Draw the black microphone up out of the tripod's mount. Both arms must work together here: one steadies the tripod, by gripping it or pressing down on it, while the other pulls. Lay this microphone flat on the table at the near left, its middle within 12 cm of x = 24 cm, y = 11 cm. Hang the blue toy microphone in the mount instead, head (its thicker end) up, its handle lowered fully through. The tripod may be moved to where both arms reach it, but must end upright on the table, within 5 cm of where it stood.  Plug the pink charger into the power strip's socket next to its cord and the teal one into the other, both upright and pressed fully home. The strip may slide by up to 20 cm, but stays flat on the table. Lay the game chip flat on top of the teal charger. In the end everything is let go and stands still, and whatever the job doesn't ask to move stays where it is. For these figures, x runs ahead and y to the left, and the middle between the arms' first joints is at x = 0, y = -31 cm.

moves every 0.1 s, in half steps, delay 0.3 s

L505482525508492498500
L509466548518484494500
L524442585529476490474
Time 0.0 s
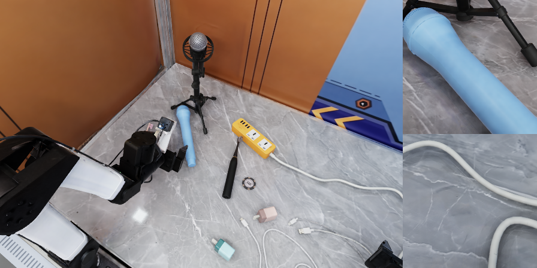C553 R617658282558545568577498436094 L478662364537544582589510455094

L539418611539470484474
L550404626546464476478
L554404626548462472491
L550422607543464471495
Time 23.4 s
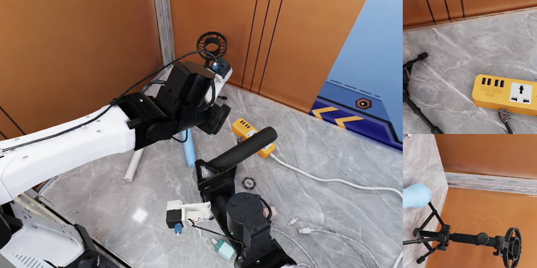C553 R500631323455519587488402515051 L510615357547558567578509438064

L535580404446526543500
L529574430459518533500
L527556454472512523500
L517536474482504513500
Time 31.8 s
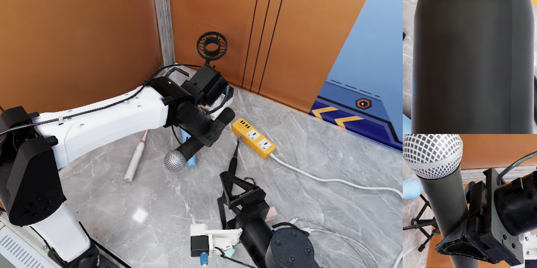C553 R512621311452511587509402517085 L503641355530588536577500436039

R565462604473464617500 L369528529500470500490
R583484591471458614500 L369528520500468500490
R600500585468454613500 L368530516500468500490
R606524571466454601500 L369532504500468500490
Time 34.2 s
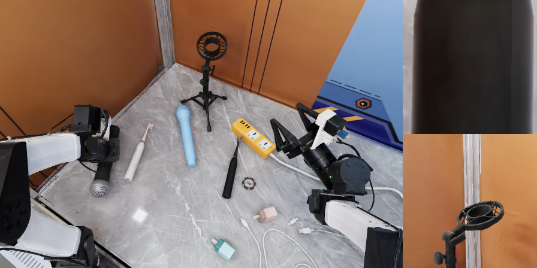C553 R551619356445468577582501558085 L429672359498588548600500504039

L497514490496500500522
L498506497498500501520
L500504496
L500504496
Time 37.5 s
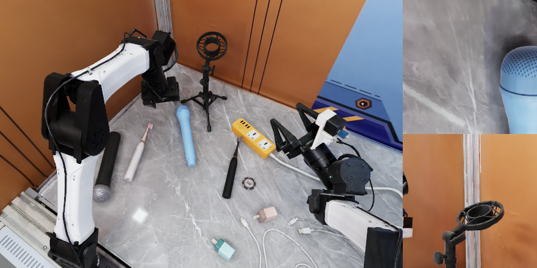C553 R551619356445468577582501558085 L473654393507597522599490511064

L516498495495490499500
L507496492496494500500
L506496494
L507498496
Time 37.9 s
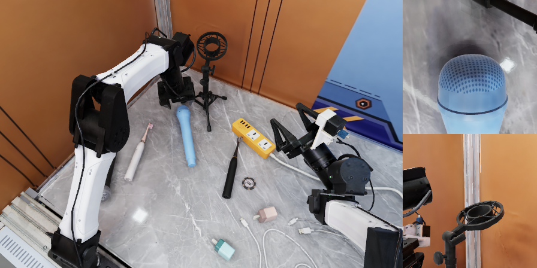C553 R551619356445468577582501558085 L482657395508598519598489515064

L507496496
L507498496
L506500494
L502502496
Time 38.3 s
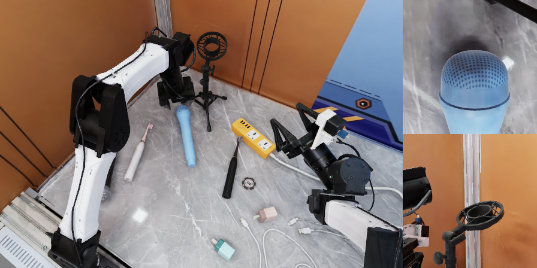C553 R551619356445468577582501558085 L482657395508598518598489517064

hold
hold
hold
hold
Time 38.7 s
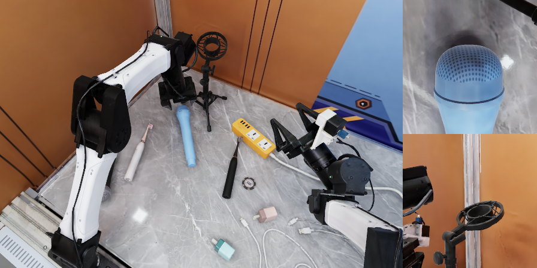C553 R551619356445468577582501558085 L483657394508598517598489518064

hold
L501516518
L501532534503500498500
L501552541
L500564539
L499560538
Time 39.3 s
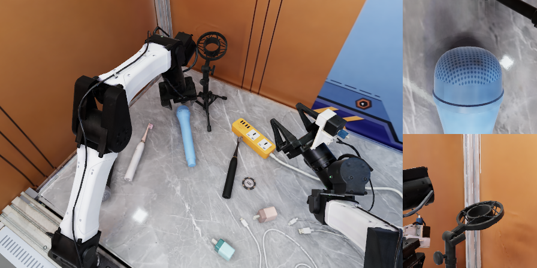C553 R551619356445468577582501558085 L483657395508598518598489518064

L499554538507500496500
L497544527505500497500
L497542518
L495536507
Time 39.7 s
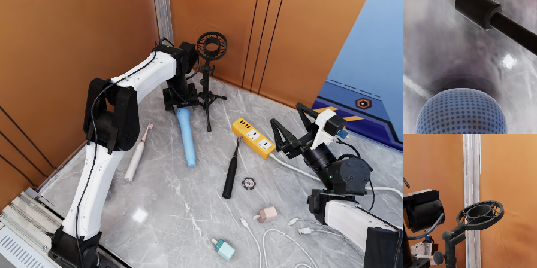C553 R551619356445468577582501558085 L484669399507598516598490518064

L492530502
L492520502
L492514502
L491514501
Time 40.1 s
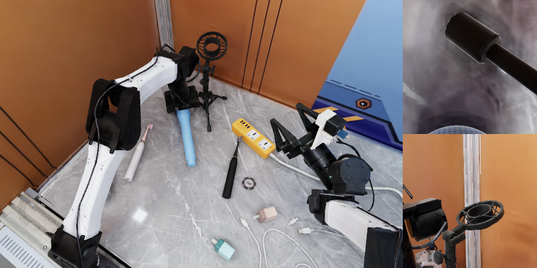C553 R551619356445468577582501558085 L485672401508598518598488518064

L490512499
L490510499497502502460
L494506501498502501460
L497502502498502501460
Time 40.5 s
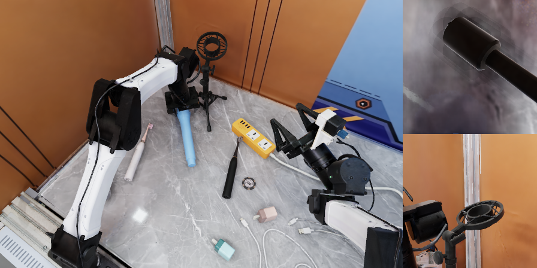C553 R551619356445468577582501558085 L485674401508598518598488518064

L498500501498500501460
L498500501498500501460
hold
hold
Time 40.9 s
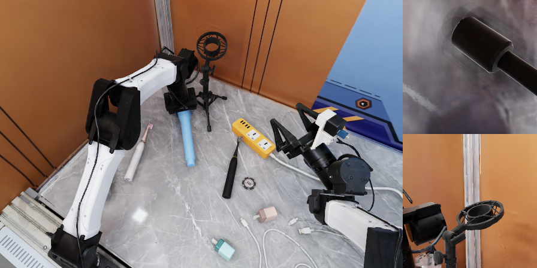C553 R551619356445468577582501558085 L484674401508598518598488517048

hold
hold
L497478483497500502490
L495456468495500503490
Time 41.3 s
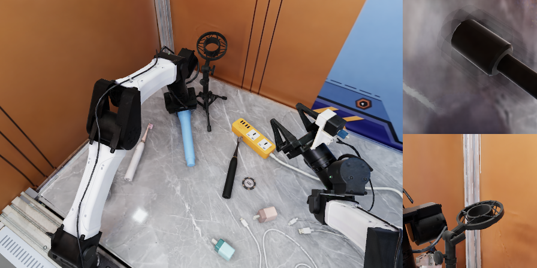C553 R551619356445468577582501558085 L484674401508598517598489517048

L503416457498500501490
L511378447501500497490
L529332458519504485490
L544298472538508469490
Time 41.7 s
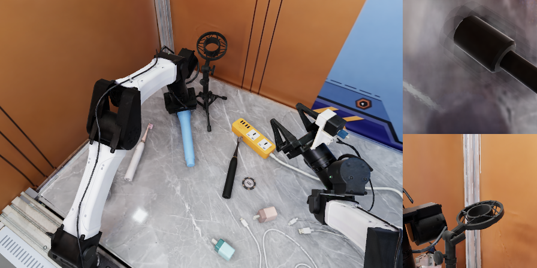C553 R551619356445468577582501558085 L483674400508599515598490518048

L552290479554516453490
L557296490566522439490
L551306496572530437490
L549308501577536437490
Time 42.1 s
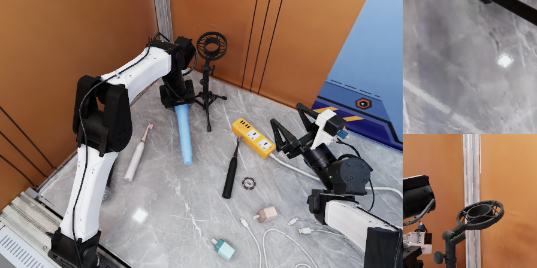C553 R551619356445468577582501558085 L484657394512597519598485516048

L541298511583538440490
L537286511589540442490
L538272510595544445490
L541262504600546449490
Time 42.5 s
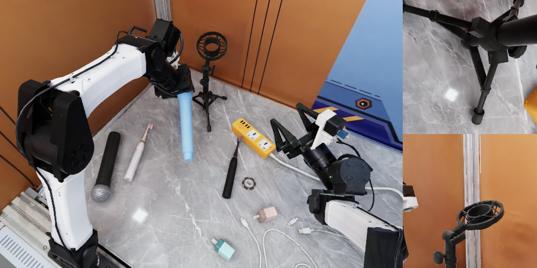C553 R551619356445468577582501558085 L488633390542580543589456494048

L538258499606548455490
L535258489610548459490
L533262481616548465490
L530266471620546468490
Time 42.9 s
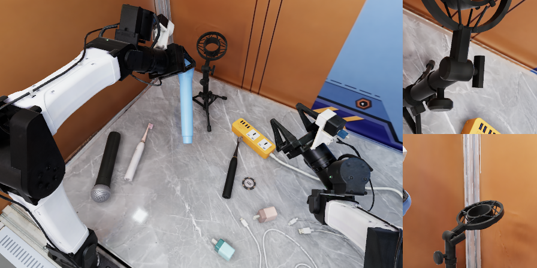C553 R551619356445468577582501558085 L491612393563553556576445466048

L530276464624546475490
L528288461629544479490
L533318469625540485490
L536344475625536488490
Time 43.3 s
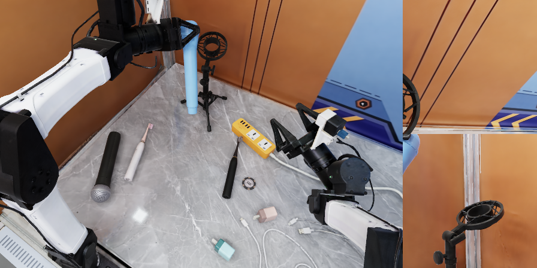C553 R551619356445468577582501558085 L495587397580515558558458431048

L534376478612530493490
L530398476601524495490
L525428488580516495490
L521456500564512495490
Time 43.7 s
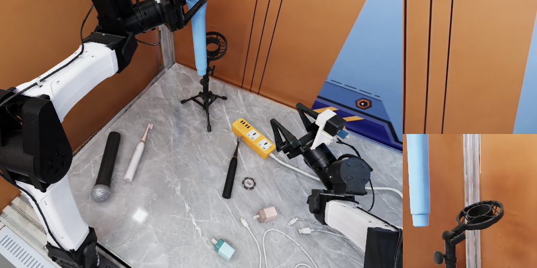C553 R551619356445468577582501558085 L501567401590481539540499408048

L517480506542508497490
L514496508526504497490
L507486492519502496490
L501466478519502496490
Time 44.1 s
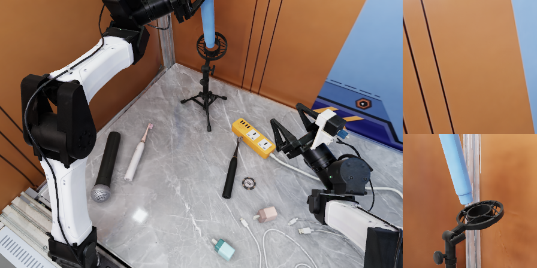C553 R551619356445468577582501558085 L505565406592472527534524409048

L499450470520502495490
L500448468520502495490
L501452469520502495490
L499456470519502496490
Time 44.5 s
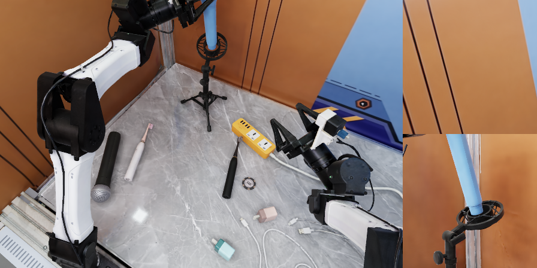C553 R551619356445468577582501558085 L506570409592473527534524409048

L500458472516502495490
L500464477512502497490
L500470479508502498490
L500476484
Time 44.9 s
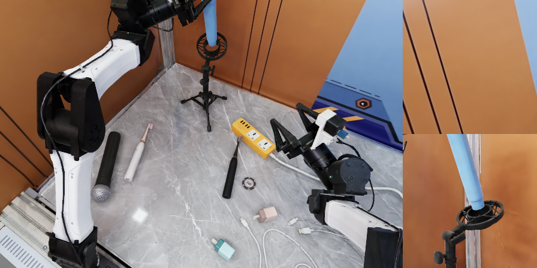C553 R551619356445468577582501558085 L506568408592471526534527410048

L499482487
L498484489
L498488492
L501496497
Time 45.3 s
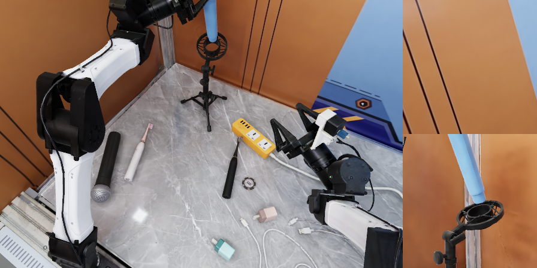C553 R551619356445468577582501558085 L506565407592469524534530411048

L501504502
L503508505
L501508506
L503508505
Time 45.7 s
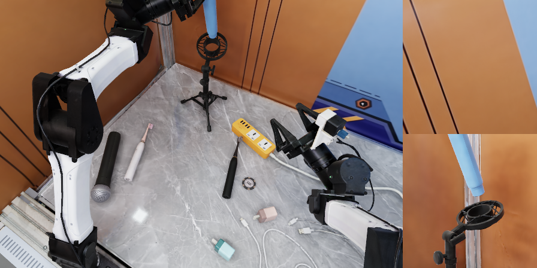C553 R551619356445468577582501558085 L505562405592468523534532412048

L503508505
L503508505
L502508503
L500508504
L502508503
L502508503
L502506503
L498518501500500500490
L497528499503500498490
L498542504
L500548507
L500546512
L501552518500500500490
